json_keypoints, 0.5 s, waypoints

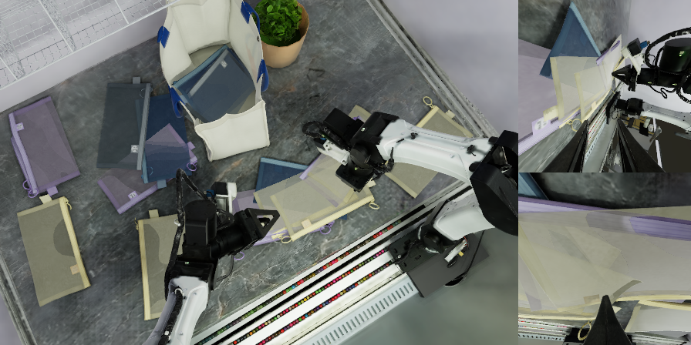R 207 -232 28, -7 -3 -100, 36 -93 1, 0. L 211 0 94, -4 -88 -47, -2 -47 88, 38. Camera 102 87 1010, 22 -13 -97, -51 -86 0
{"right": {"points": [215.3, -228.3, 147.4, 203.1, -223.0, 27.8, 210.2, -241.6, 27.9]}, "left": {"points": [215.7, 106.1, 149.7, 210.9, -13.4, 119.3, 211.9, 13.5, 68.2]}}

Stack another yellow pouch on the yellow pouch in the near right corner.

{"right": {"points": [205.7, -230.9, 137.8, 187.8, -227.0, 18.8, 194.8, -245.7, 18.8]}, "left": {"points": [215.2, 90.7, 107.4, 210.4, -29.0, 77.4, 211.8, -2.0, 25.9]}}
